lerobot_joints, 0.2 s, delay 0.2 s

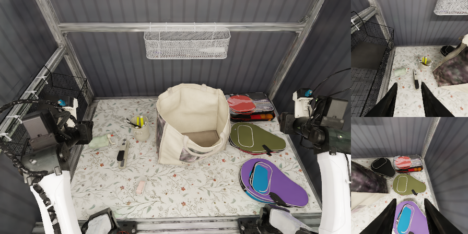R joints -16 61 81 -59 -5 -8, 284 -368 339, 78 -12 -62, -11 -99 5, 55. L joints 23 55 80 -57 20 13, 264 357 359, 86 0 -52, 0 -100 0, 45. Camera -137 53 865, 64 -2 -77, -2 -100 0
{"right_j1.pos": -15.9, "right_j2.pos": 60.5, "right_j3.pos": 81.5, "right_j4.pos": -58.6, "right_j5.pos": -5.1, "right_j6.pos": -8.1, "right_grip.pos": 59, "left_j1.pos": 22.8, "left_j2.pos": 55.2, "left_j3.pos": 79.8, "left_j4.pos": -57.4, "left_j5.pos": 19.7, "left_j6.pos": 12.5, "left_grip.pos": 47}

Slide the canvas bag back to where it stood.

{"right_j1.pos": -25.8, "right_j2.pos": 59.7, "right_j3.pos": 80.4, "right_j4.pos": -60.8, "right_j5.pos": -18.4, "right_j6.pos": -16.0, "right_grip.pos": 60, "left_j1.pos": 22.8, "left_j2.pos": 55.2, "left_j3.pos": 79.8, "left_j4.pos": -57.4, "left_j5.pos": 19.7, "left_j6.pos": 12.5, "left_grip.pos": 48}
